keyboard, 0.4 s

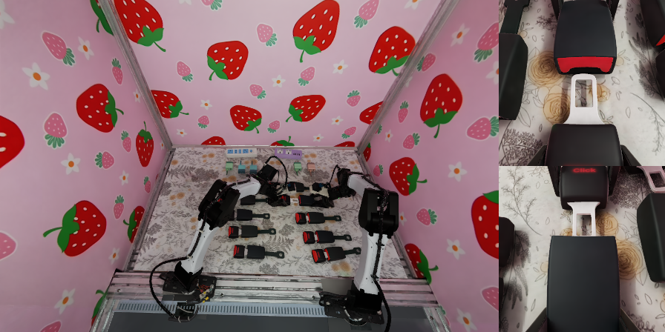R 302 884 495, -75 66 3, 4 1 100, 47. L 163 886 502, 71 71 -3, -4 1 -100, 53. Camera 903, -1 78 63, 100 1 0

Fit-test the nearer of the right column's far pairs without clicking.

R> x11 L> d15 r3 w1 x13
